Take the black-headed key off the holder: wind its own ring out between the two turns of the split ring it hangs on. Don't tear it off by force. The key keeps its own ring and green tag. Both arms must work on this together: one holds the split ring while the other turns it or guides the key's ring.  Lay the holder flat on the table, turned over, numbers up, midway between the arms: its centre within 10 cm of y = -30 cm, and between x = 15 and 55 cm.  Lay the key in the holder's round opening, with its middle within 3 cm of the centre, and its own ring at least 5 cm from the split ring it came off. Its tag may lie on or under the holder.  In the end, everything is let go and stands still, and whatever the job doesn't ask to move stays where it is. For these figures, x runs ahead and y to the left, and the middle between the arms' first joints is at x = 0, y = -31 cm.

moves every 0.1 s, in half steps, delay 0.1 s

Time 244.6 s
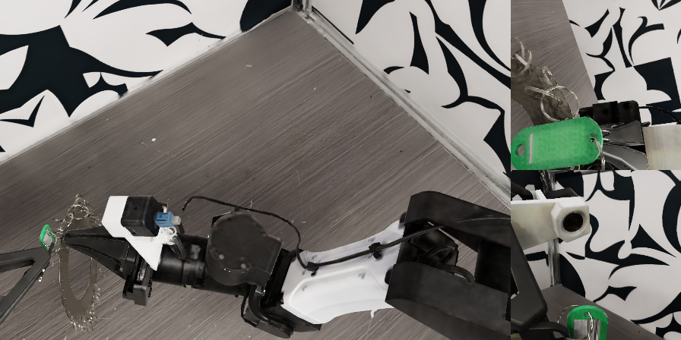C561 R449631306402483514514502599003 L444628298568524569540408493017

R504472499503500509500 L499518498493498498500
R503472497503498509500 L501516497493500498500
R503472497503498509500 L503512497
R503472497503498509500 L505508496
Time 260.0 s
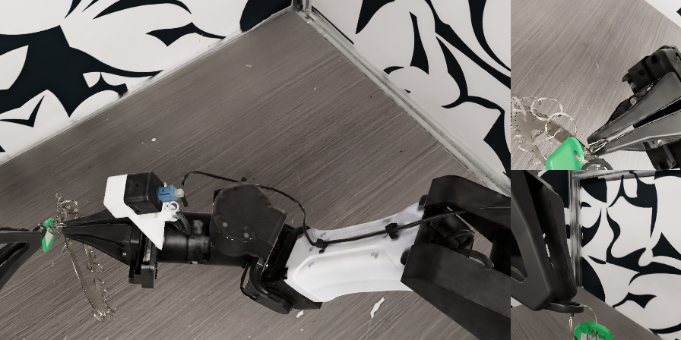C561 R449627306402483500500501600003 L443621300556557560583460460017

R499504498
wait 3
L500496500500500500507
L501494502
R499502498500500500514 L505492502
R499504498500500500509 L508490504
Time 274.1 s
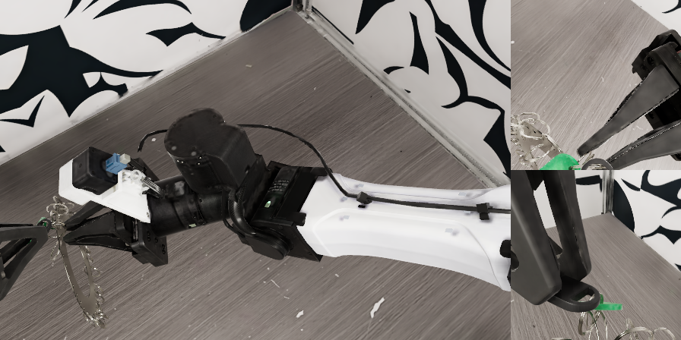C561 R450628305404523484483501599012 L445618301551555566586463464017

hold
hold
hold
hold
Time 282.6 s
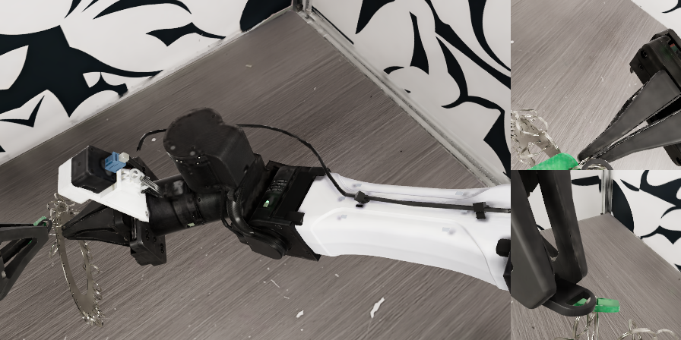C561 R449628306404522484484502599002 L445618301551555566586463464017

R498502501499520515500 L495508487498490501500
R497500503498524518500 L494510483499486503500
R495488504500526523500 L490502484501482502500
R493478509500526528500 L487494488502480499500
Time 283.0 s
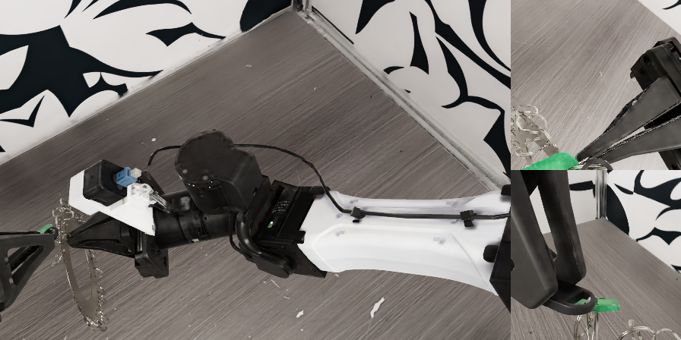C561 R450631304402516489489502599002 L446622299551556566586460467017

R493476515500526530500 L483496494499480498500
R494480517500526530500 L481502494499478496500
R495482517500526530500 L479506495496478495500
R497480514500526530500 L476508492494476496500
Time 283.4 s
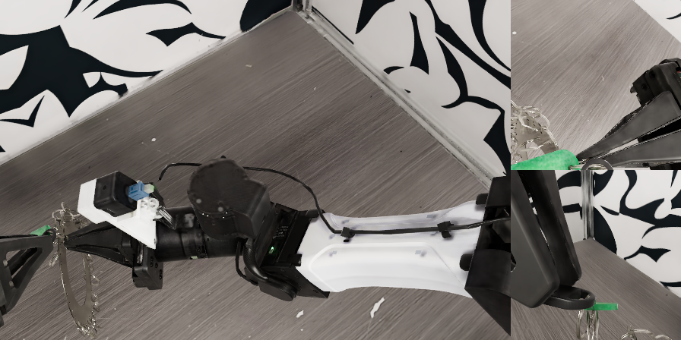C561 R449632304400506496496502600002 L446622299549554568586457473017

R497472516504528533500 L475504494495476498500
R499470515504528533500 L472504493495476498500
R501468515503524531500 L472506493492478490500
R504468516502520529500 L472510493491480482500
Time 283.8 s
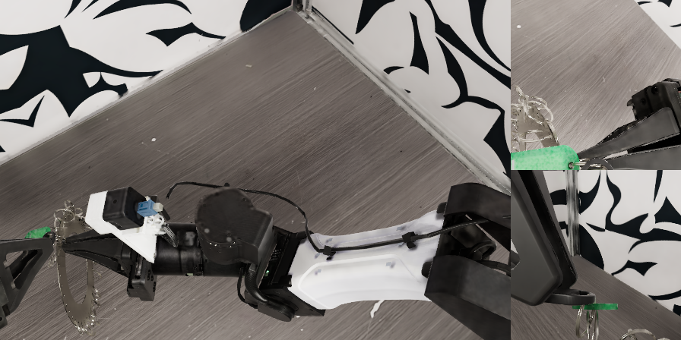C561 R448633304400495504504501600002 L445623299548554569585452479017

R504466516501518527500 L472514493491482476500
R505468513501516527500 L470520494489484470500
R504472511501516525500 L475524494488488466500
R506472511503516525500 L477528496485490465500
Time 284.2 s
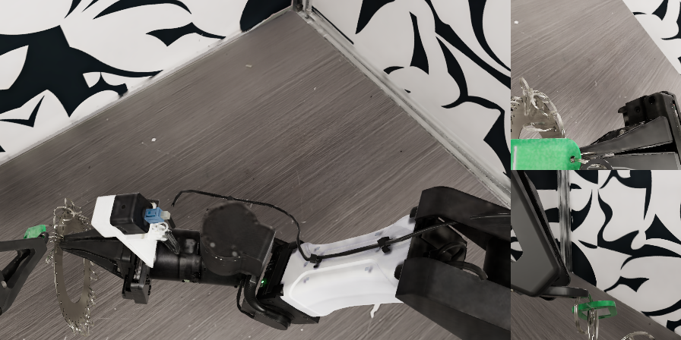C561 R447631304401485507507500600002 L443622299552549570578439485017

R507478512501514519500 L480536497485490465500
R507478512499512515500 L486540497485492465500
R509476512498512511500 L490542495487494464500
R507472514498512511500 L492542495487494464500
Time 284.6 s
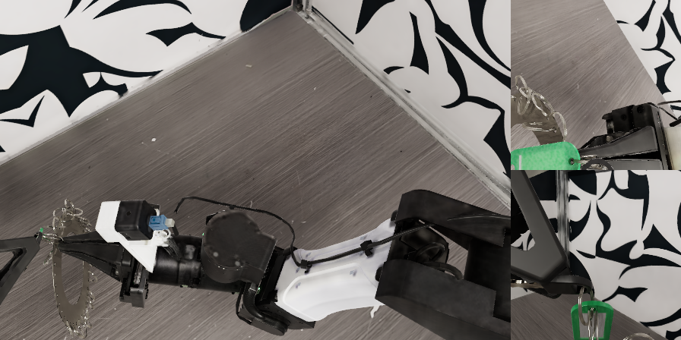C561 R447632304402483508508500600002 L442623299557543570570429487017

R507474514500512511500 L493546494484496463500
R507474512500512511500 L495546493484496463500
R506474511500510511500 L495546493483496470500
R504478505501506508500 L495548493484496478500
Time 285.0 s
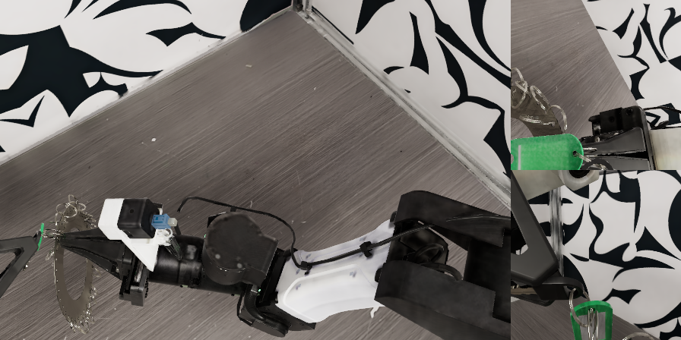C561 R447631305403481512513501599002 L442623299563533570558420486017

R503480503500502506500 L495546493482496485500
R503484501 L495550491481496490500
R500488500 L495554491481494490500
R500490500 L495554491479494490500
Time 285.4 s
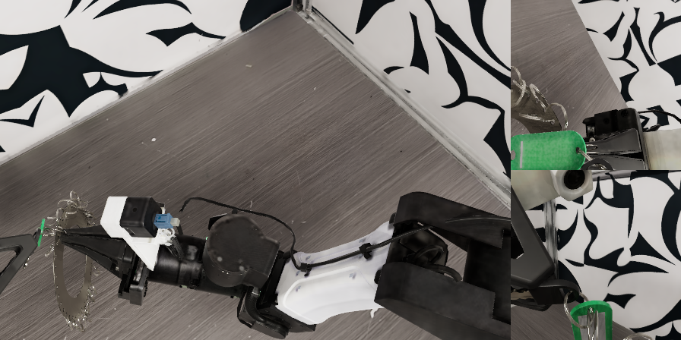C561 R448630306403480514514501599002 L442623299564532570556418486017

R500490500 L495550491482494492500
R501488497 L498540494483496495500
R501488496 L499530496489496498500
R501494502 L499506496
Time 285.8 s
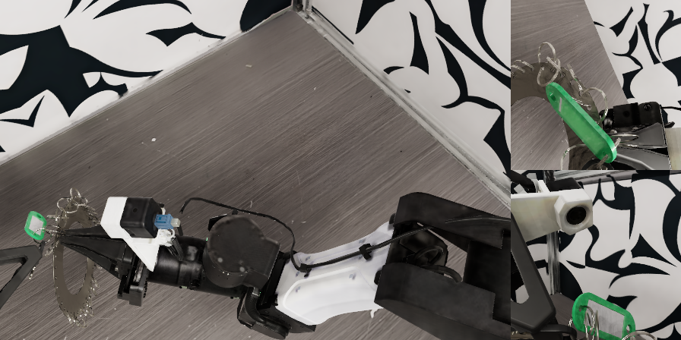C561 R447630304403479512512501599002 L441629299563535569554416493017

R500494506 L502494495
R501496508 L503488497
R499502509 L503480501507502502500
R498504507 L503478503508502504500
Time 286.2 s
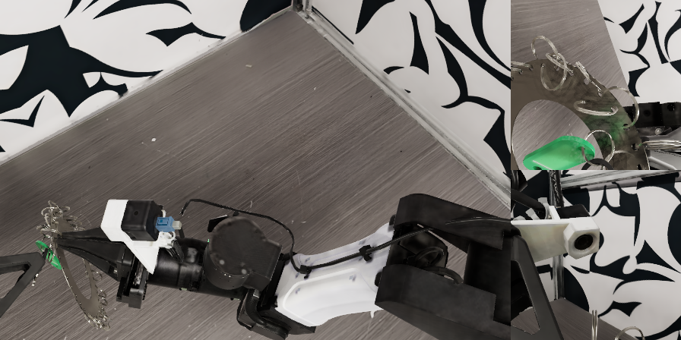C561 R448628304403477511512500599002 L441632298563537568553415497017

R498508507 L503478503508502504500
R497510503 L503478503508502504500
R497510503 L501480502508502504500
R497510503 L501480502508502504500
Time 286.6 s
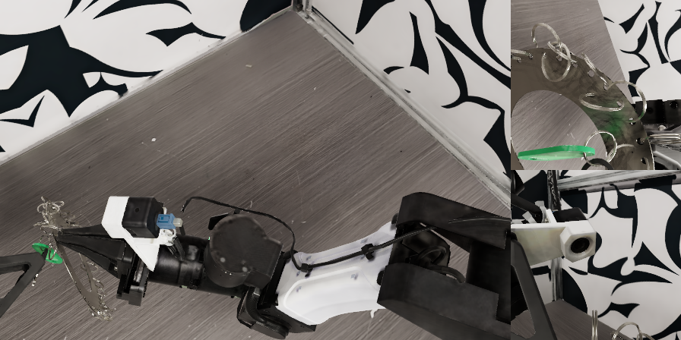C561 R448628305403477512512501599002 L441632298563537568553415497017

R498508501 L501480502508502504500
R498504501 L501480502508502504500
L501480502508502504500
L501482502507502502500
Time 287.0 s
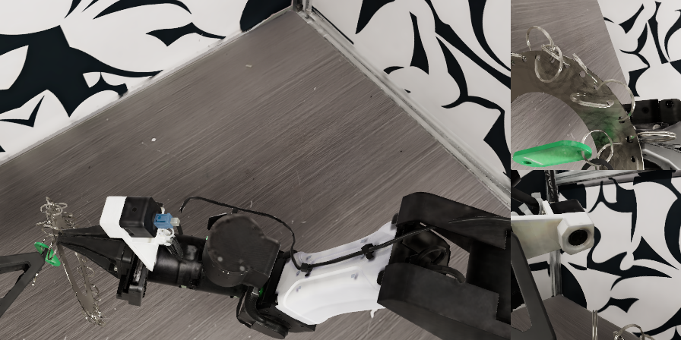C561 R448629305403479512512501599002 L441631298563537568554416496017

L501486502
L500492500
L502496499
hold
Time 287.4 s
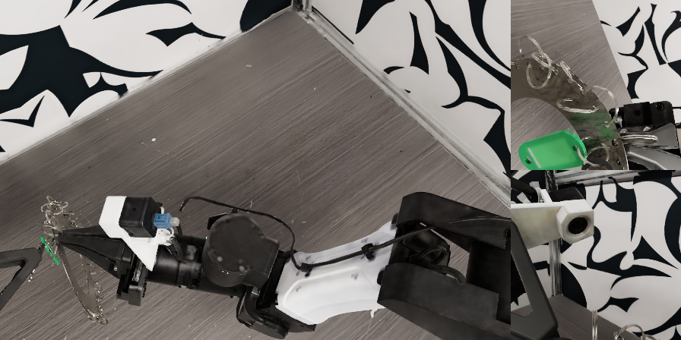C561 R448629305403479512512501599002 L441629298563536569554416494017

hold
hold
hold
hold
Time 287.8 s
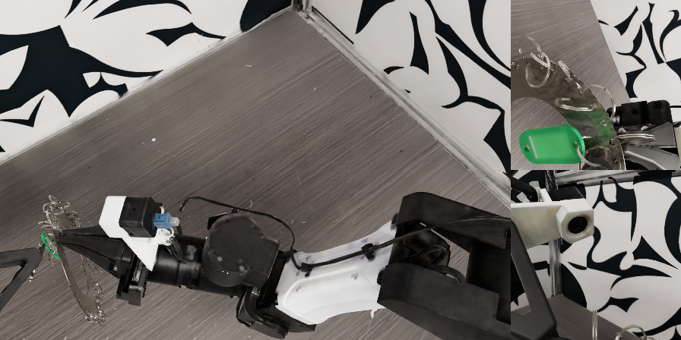C561 R448629305403479512512501599002 L441629298563535569554416494017

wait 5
L487500483
L476496468
R504502501 L466498455
R511506500 L464504447
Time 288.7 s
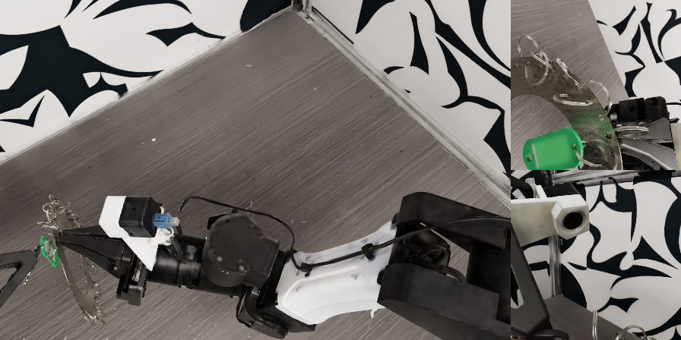C561 R448629305403479512512501599002 L437627295562535570555417492017

R524514502501498496500 L471518449498502511500
R539522503501496491500 L481532454500506523500
R556534503500494487500 L486544456502508533500
R564540500501492485500 L485554459502508540500
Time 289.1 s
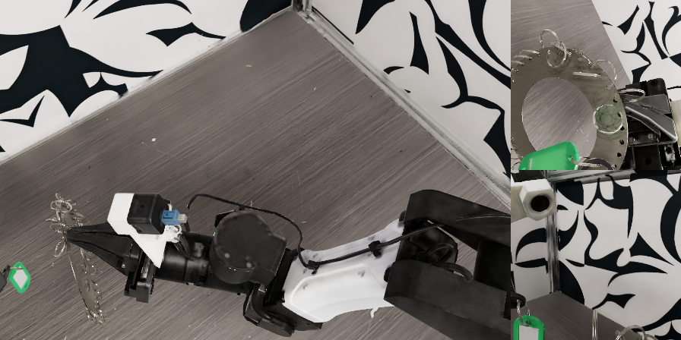C561 R452630307403481513513501599002 L434627290561537570562423487017

R564546496500490483500 L480564458501506544500
R564548494499488481500 L478574457499504545500
R563550492499486481500 L478578457498504548500
R564554489499486479500 L477576460498504548500
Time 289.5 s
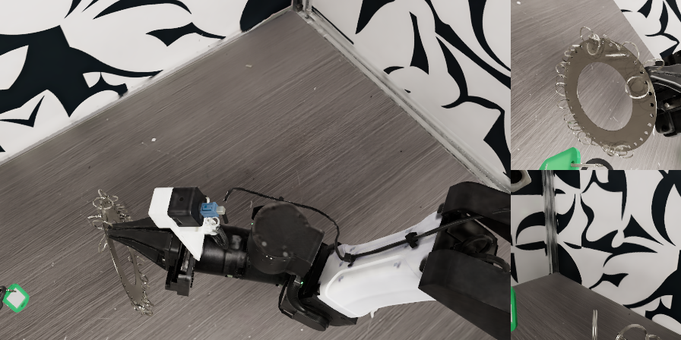C561 R462633309402487512512501599002 L433631285555545570576439479017

R564560487498486477500 L473572461501504549500
R564564487498486477500 L471570462501502549500
R557564486498486477500 L469570462503502550500
R550566486497486475500 L468568465503502550500
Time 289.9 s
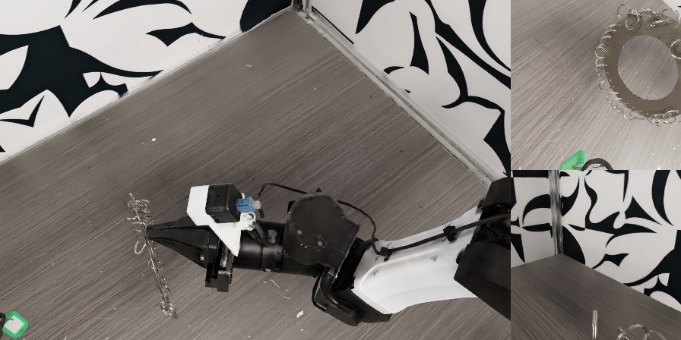C561 R472638310401494509509501600002 L431637280546553571587459474017

R530568483498486477500 L467566467504504552500
R516568479497488480500 L465564468504504552500
R497570475498490482500 L465564468504504552500
R485576478495492481500 L467564467506502551500
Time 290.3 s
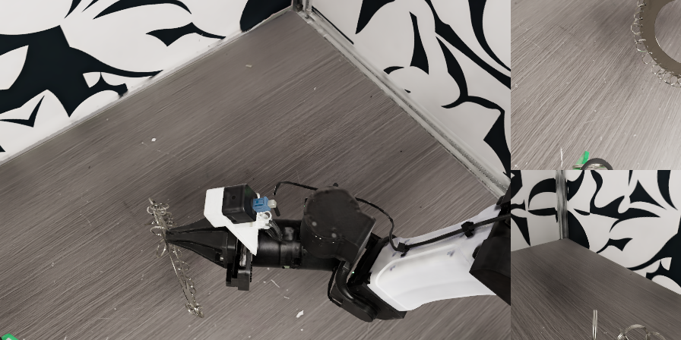C561 R474640310400497506506499600002 L428643276536558573593482468017

R472580476494494472500 L472552476503500537500
R461574476494494466500 L476540486498498524500
R451558476495496463500 L478530493497496514500
R450558480496498459500 L482530492494494507500
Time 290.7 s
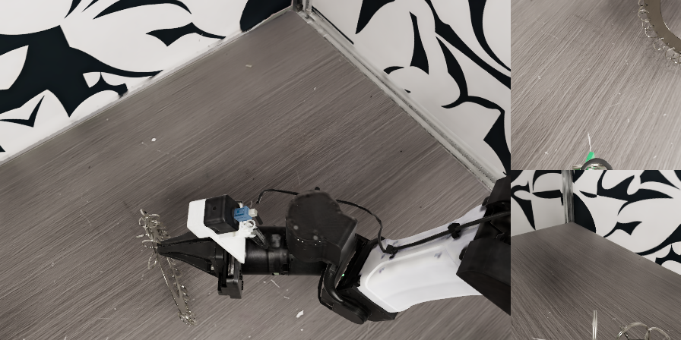C561 R469645308400507503503500600002 L427646274529560575594498465017

R454562480495500457500 L486532490492494503500
R458562479496500455500 L488532490490494502500
R461564480496500455500 L492530490491494499500
R461566480496500455500 L495522493493496498500
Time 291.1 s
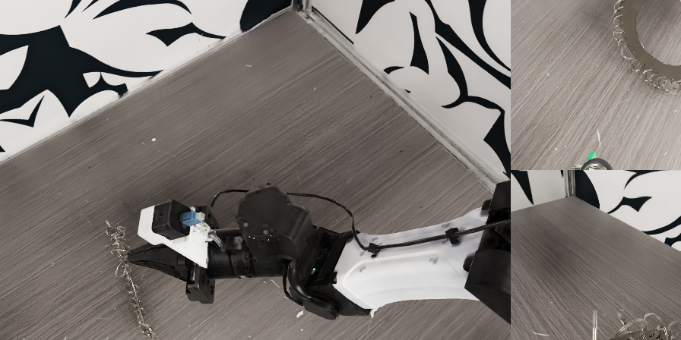C561 R460648306402522503503500600002 L425647273527561575594499467017

R465574481496500455500 L498518494495498498500
R467586480495498453500 L499510498
R468604478494498449500 L500508500
R468614478493498447500 L503508501
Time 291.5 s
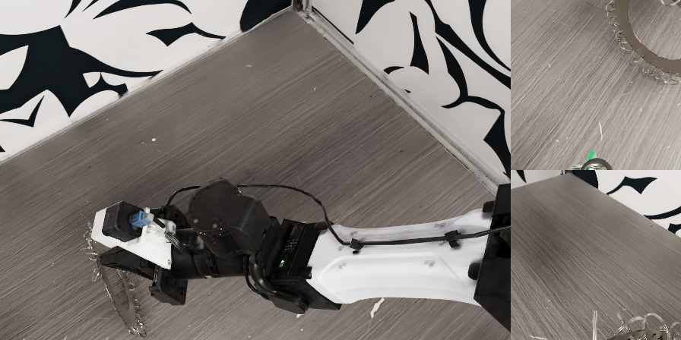C561 R451649305407536505505499600002 L425649272526562574595499468017

R470624475493498441500 L503508501
R473636472492498433500 L503506501
R479644472493496428500 L502504499
R490650474493496428500
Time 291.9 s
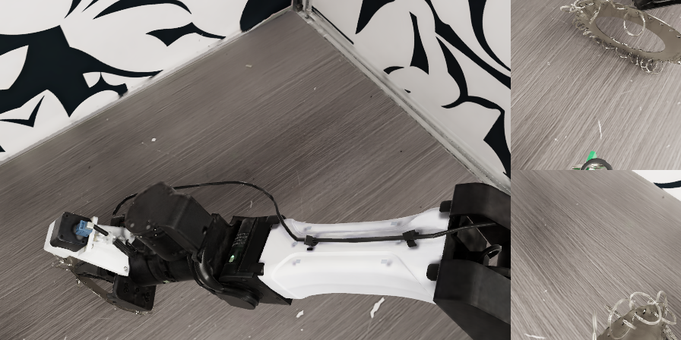C561 R442655304414551505505498600002 L425649272526562574595498468017

R511634477493498441500
R523634477492498443500
R526628478493498445500
R518612480494496453500
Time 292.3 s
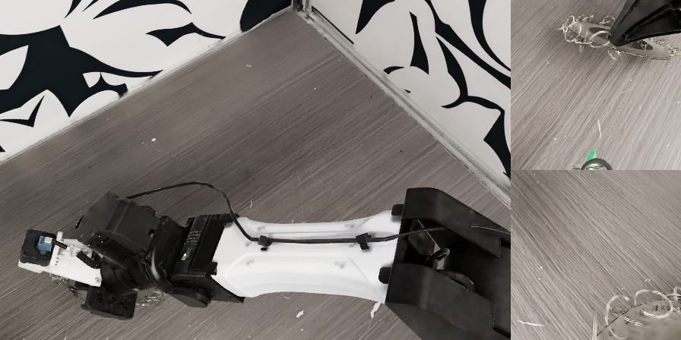C561 R439666303427568505506499600002 L425650272526562574595498468017

R521606477494494455500
R527602475495494457500
R525596476494494460500
R527590475494494466500
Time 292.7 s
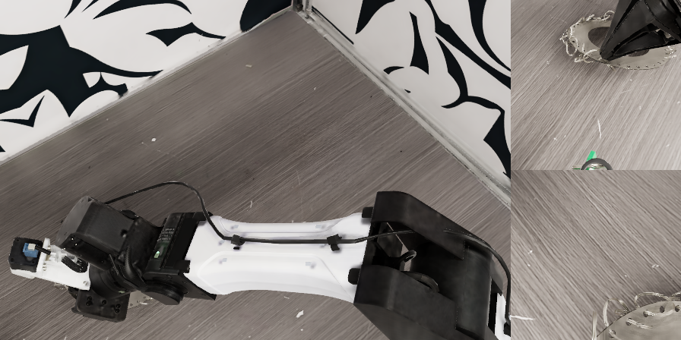C561 R438670303433574505506498600002 L425650272526562574595498468017

R530588476495494468500
R530586476495496470500
R526582478494496472500
R523582477494494472500
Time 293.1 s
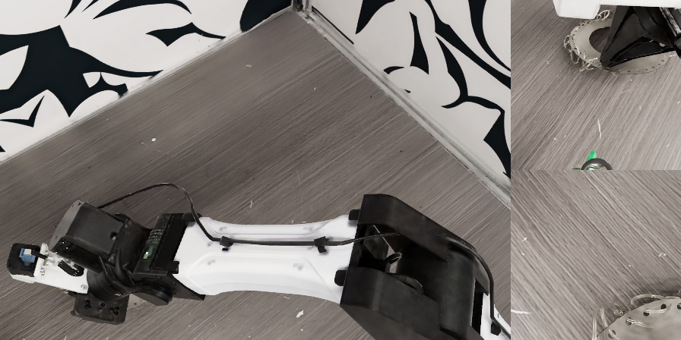C561 R439673303437578505506498600002 L425650272526562574595498468017

R525584476493494470500
R526578478494494472500
R528574477495494474500
R530570476494494477500
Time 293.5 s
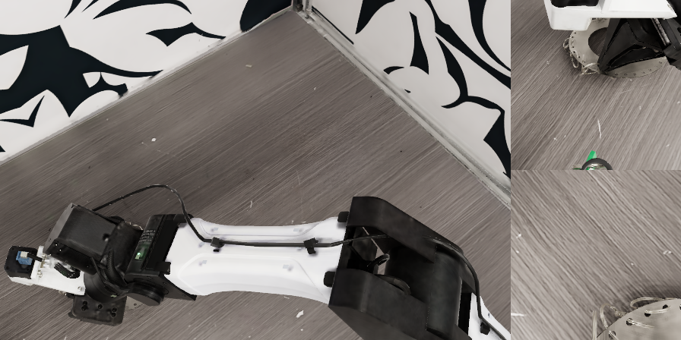C561 R438676303440580505506498600002 L425650272526562574595498468017

R528566477494494479500
R525566476494494479500
R525566476494494479500
R524558478495494481500
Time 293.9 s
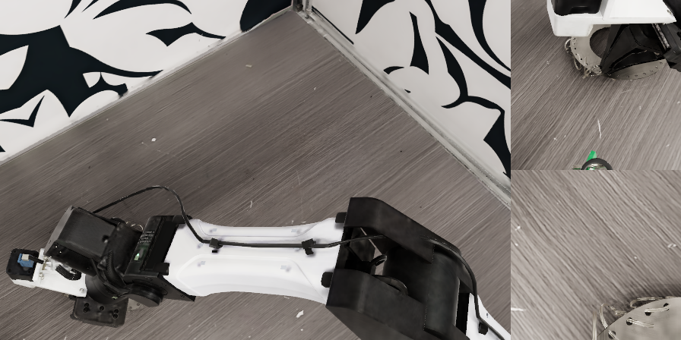C561 R439679302443582504505499600002 L425650272526562574595498468017

R520538484497496486500
R514520493497498492500
R511518496497500492500
R511516496497500492500
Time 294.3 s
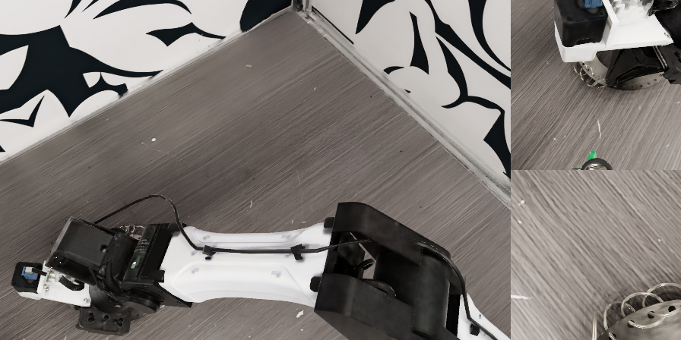C561 R440681301445584503503499600002 L425650272526562574595498468017

R511516496498500494500
R511516496498500494500
R511516496
R509516497
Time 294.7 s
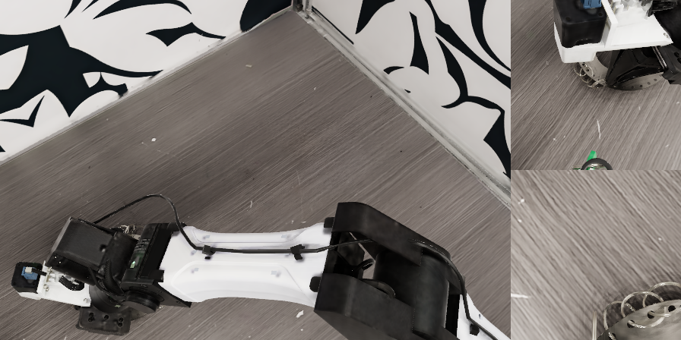C561 R440682301446584503503499600002 L425650272527562574595498468017

R509516497
R509516497
R509514497
R509514497
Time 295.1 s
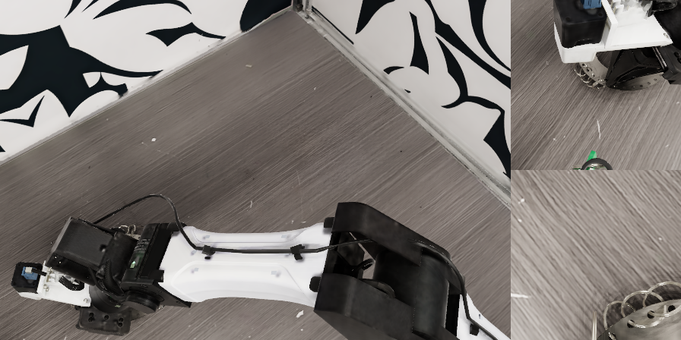C561 R440682301446584502503499600002 L425650272527562574595498468017

R509514497
R509514497
R509512497
R508512497
